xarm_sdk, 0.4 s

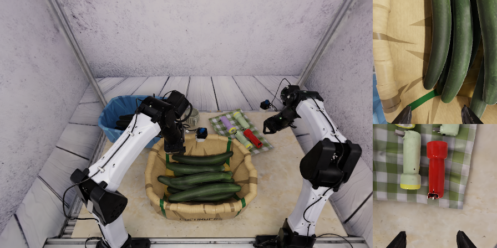R 437 -345 175, 23 11 -97, 42 -91 -1, 48. L 298 78 256, 14 -25 -96, -99 -3 -14, 48. Camera -70 61 803, 66 -1 -75, -3 -100 -1
right.set_servo_cartesian([437.5, -345.3, 175.1, -179.7, -14.6, 25.0])
right.set_gripper_position(464)
left.set_servo_cartesian([298.1, 77.8, 256.0, -171.5, -14.6, -90.6])
left.set_gripper_position(466)

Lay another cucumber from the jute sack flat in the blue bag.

right.set_servo_cartesian([437.6, -345.2, 175.2, -179.7, -14.7, 25.0])
right.set_gripper_position(462)
left.set_servo_cartesian([247.5, 35.5, 263.6, -176.8, -15.4, -83.0])
left.set_gripper_position(463)
